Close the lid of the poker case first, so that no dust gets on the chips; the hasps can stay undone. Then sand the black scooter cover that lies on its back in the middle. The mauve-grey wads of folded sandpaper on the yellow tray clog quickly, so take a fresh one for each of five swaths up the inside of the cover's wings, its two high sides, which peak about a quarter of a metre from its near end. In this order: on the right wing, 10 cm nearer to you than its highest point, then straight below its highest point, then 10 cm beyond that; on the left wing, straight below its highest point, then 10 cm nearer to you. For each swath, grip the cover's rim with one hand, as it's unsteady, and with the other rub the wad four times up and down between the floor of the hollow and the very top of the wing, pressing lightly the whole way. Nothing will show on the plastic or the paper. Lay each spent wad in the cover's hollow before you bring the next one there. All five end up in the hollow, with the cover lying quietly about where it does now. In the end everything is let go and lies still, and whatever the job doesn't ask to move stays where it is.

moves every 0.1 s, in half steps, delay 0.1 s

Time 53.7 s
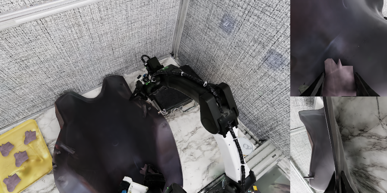C558 R477662346422557474561579490008 L497670271481564574524430567050

L461558472473492507490
L457552467471492511490
L459546467472492512490
L471536474478494510490
L487508487491496507490
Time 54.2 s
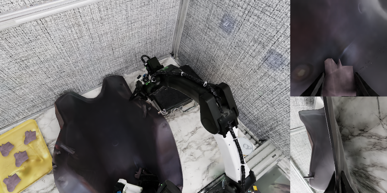C558 R477662346422557474561579490007 L492676268478572566522438575050

L499482502501498503490
L504482505
L504482505
L505484508
L503486506
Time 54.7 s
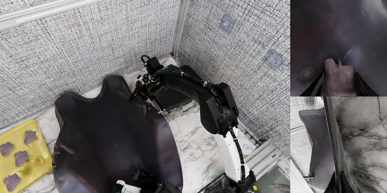C558 R477662346422557474561579491007 L490676267476573564522440577050

L505484508
L505486508
L504488505
L499492502
L496498500
hold
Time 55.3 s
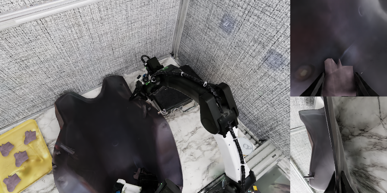C558 R477662346422557474561579491007 L491674268476573564522440577050

hold
hold
hold
L506516497497502498490
L511532493492502493490
L535518507500506481490
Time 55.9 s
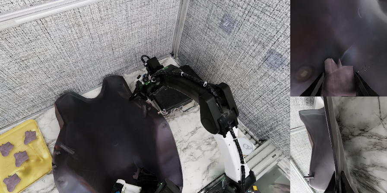C558 R477662346422557474561579491007 L490674268475572564522439577050

L559504521507510469490
L558502520507510472490
L559476526514508473490
L557452529517508475490
L558432532520508477490
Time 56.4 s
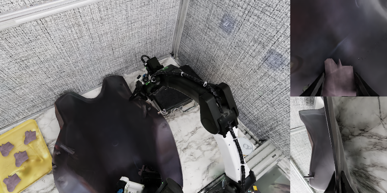C558 R477662346422557474561579491007 L496672271484571568516434573050

L558416536525508478490
L560408536527508481490
L559410535528508488490
L561416531526508495490
L556424526522508502490
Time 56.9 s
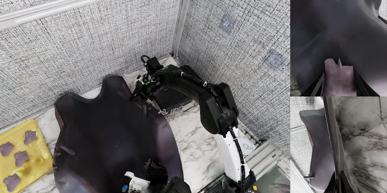C558 R477662346422557474561579491008 L503660275490564576513425565050

L548440521517508510490
L544454516513508517490
L543472514510506527490
L543488514506504534490
L546502513505502542490
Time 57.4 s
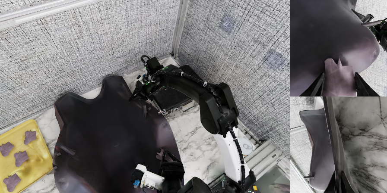C558 R477662346422557474561579491008 L513644280491552585517417553050

L544506512505502547490
L543512514506500552490
L542518515504498556490
L545530522503498558490
L549540527500500558490
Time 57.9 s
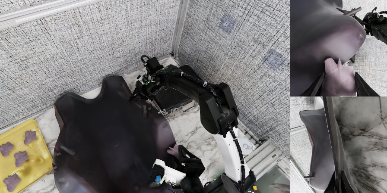C558 R477662346422557474561579491008 L524640283480543588535419547050

L513518501500494547490
L478492475503486534490
L441502463498480527490
L425518470496474519490
L417528475492474514490
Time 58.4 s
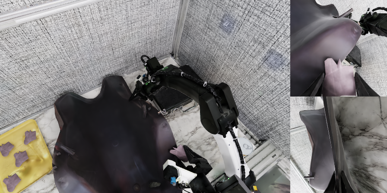C558 R477662346422557474560579491008 L525642282466537587549428549050

L429550486488478512490
L438568498484482511490
L439578494483494501490
L437592481482504492490
L441592470482510483490
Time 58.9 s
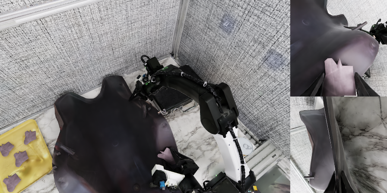C558 R477662346422557474561579491008 L513649280456539581546432558050

L458560477489514471490
L474556489488514465490
L492556493488516461490
L491558488488514470490
L476564481485512477490
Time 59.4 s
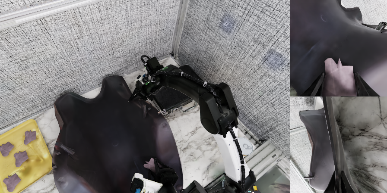C558 R477662346422557474561579490008 L502659274466550579538430561050

L481568482483512481490
L489570484480512479490
L500562488483510478490
L506552490484510476490
L502564485479506481490
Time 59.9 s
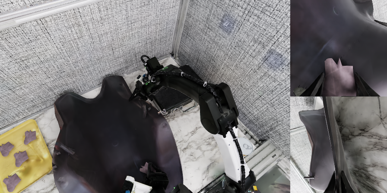C558 R477662346422557474561579490008 L498667272474558577530429564050

L495576481474506485490
L482580475471500490490
L465580472468496495490
L454580464464494502490
L454570459465494507490
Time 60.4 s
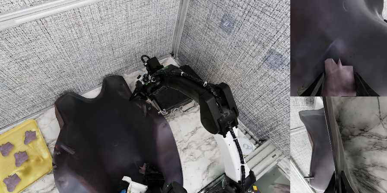C558 R477662346422557474561579490008 L496670271478565573522431569050

L462562459467496508490
L472554465473498507490
L483526481485500503490
L497502494496500500490
hold
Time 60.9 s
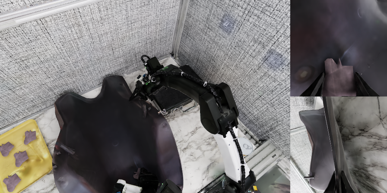C558 R477662346422557474561579490008 L491674268474571565522439576050

hold
hold
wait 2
L509516496494504494490
L516532493491506492490
L540518507498508480490
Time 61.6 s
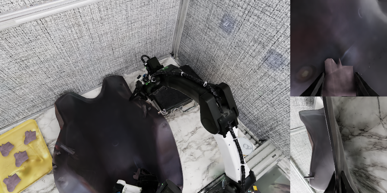C558 R477662346422557474561579490008 L491675267475572564522439576050

L560500524507510472490
L556496524509508473490
L554470530515508474490
L550448534520506477490
L550428537524506479490
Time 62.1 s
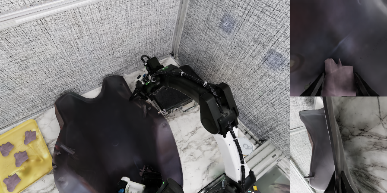C558 R477662346422557474561579490008 L497673270485573567517435574050

L558406543529508478490
L561398543532508482490
L557406538529508489490
L555418533527508497490
L548428526522506506490
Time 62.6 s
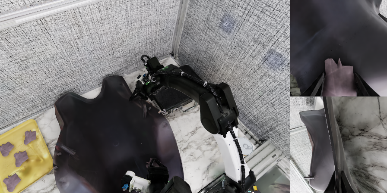C558 R477662346422557474561579491008 L504660276492565576513425565050

L543442518517506515490
L542452515514504520490
L540470514512504528490
L537488515509502536490
L539504513507500544490
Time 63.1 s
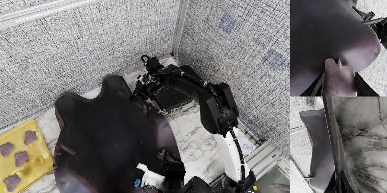C558 R477662346422557474561579491008 L514644280493553584517417554050

L541504513508498549490
L543508514508498553490
L539514516508496558490
L540528523505496559490
L542538527504496560490
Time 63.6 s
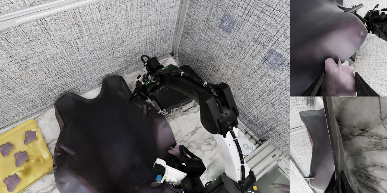C558 R477662346422557474561579491008 L525641283482545588536420548050

L511516502504490549490
L474490473505484535490
L438500463500478528490
L421514469497474521490
L413524474495472516490
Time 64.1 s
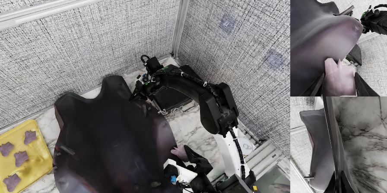C558 R477662346422557474561579491008 L525642282468539586549429550050

L426546484491478516490
L435564496487482513490
L435572492486492504490
L437582481486502492490
L440580472487508483490
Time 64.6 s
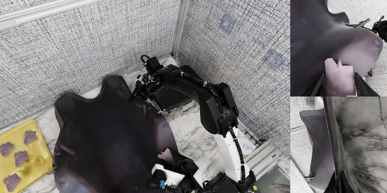C558 R477662346422557474561579491008 L514649280457541581546433558050

L452562479489510475490
L468558488489512471490
L489556491491516464490
L485556486489514471490
L470564480485510482490
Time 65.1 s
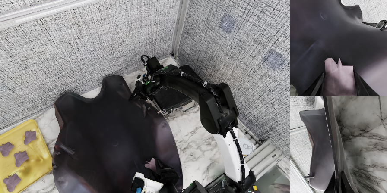C558 R477662346422557474561579491008 L503659274467551579537430561050

L476568481484510484490
L485574482481510484490
L483580481478508487490
L480588479474506489490
L476600474469504493490
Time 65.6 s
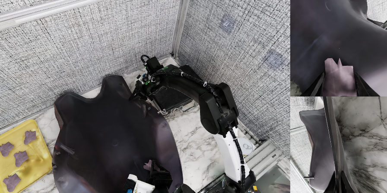C558 R477662346422557474560579491008 L501662274479556580527424559050

L472612469464504498490
L459616464460498504490
L444618460456494507490
R503504499 L431622452452492514490
R503504499 L432620450452494518490
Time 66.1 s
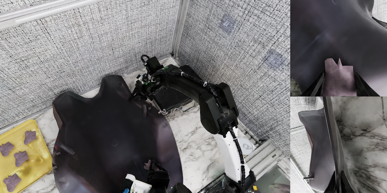C558 R476661346421556474560580491008 L501663274485559579518423561050

R503504499 L436618451455496525490
R503504499 L426622445452494530490
R503502502 L426620445453496533490
L426620445453498533490
L426620445455498534490
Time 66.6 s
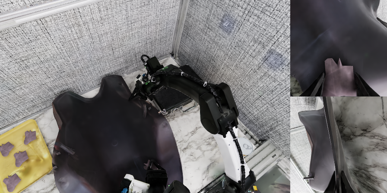C558 R476661346421556474560580491008 L501663274487562577513424564050

L426620445454498535490
L427618443455498536490
L427618443455498536490
L427618443455498536490
L426618445455498536490
L426618445455498536490
L427618443455498536490
L427618443455498536490
L427618443455498536490
L427618443455498536490
L500500500500500500490
hold
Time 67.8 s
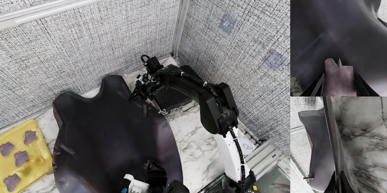C558 R477662346421556474560580491008 L501663274488563577512424564050

L498506499
R496496500 L497510498
R496496500 L497508501
R496496500 L499508502
R496496500 L499508502
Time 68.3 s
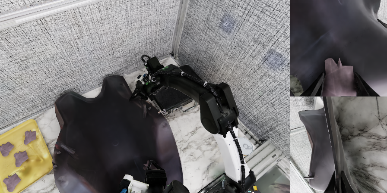C558 R477662346422557474561579490007 L500663273487563576512425565050

R496496500 L493502496
R496496500 L487496490
R496496500 L487496490
R496496500 L490498489
R496496500 L491504492
R498498499 L491510492
L491510492
L491510492
